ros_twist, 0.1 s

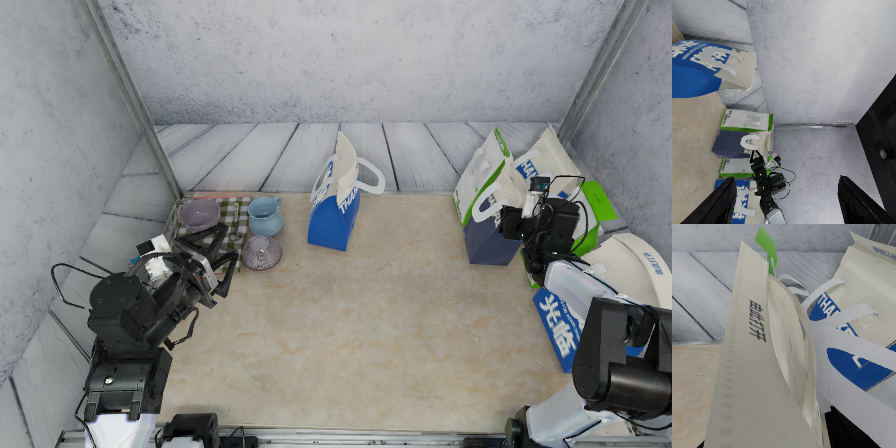R 477 -384 218, 94 -9 -34, -9 -100 2, 58. L 240 232 383, 88 -47 0, 0 0 100, 70. Camera -142 41 870, 66 1 -75, 1 -100 -1

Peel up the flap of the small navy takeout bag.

right_twist: {linear: {x: -0.001, y: -0.001, z: 0.057}, angular: {x: -0.02, y: -0.08, z: 0.02}}
right_gripper: {position: 0.080}
left_twist: {linear: {x: 0.000, y: 0.000, z: 0.000}, angular: {x: 0.00, y: 0.00, z: 0.00}}
left_gripper: {position: 0.070}
